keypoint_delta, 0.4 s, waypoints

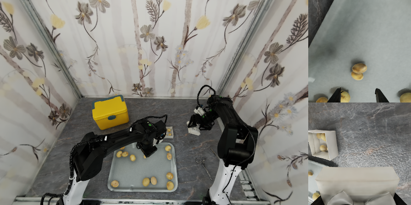R 252 687 432, -43 90 2, 90 43 -1, 72. L -36 739 299, -5 100 -4, 61 0 -79, 43. Camera 803, 1 73 68, 100 -1 0

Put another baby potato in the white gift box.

R500500500504501500496498500 L500546500511501502505501510
